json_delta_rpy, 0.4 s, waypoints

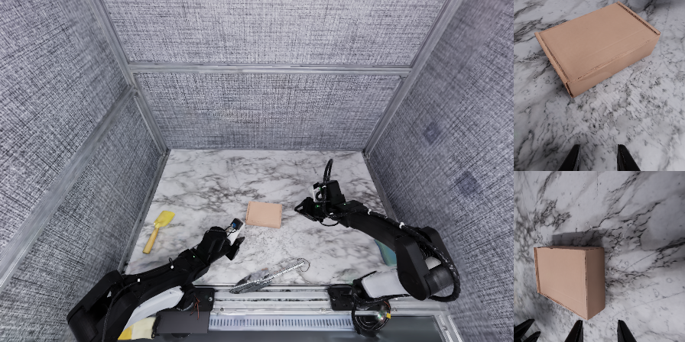R 306 -122 97, 38 56 -74, -11 -77 -63, 26. L 209 123 59, 61 -54 -58, -67 -75 0, 29. Camera -129 60 881, 64 -1 -77, 0 -100 1

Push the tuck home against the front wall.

{"right": {"position": {"x": 2.0, "y": 0.9, "z": 3.1}, "rotation": {"roll": 0.1, "pitch": -0.5, "yaw": 0.4}}, "left": {"position": {"x": -6.1, "y": 1.6, "z": -5.1}, "rotation": {"roll": -0.2, "pitch": 0.6, "yaw": -0.8}, "grip": 0.33}}
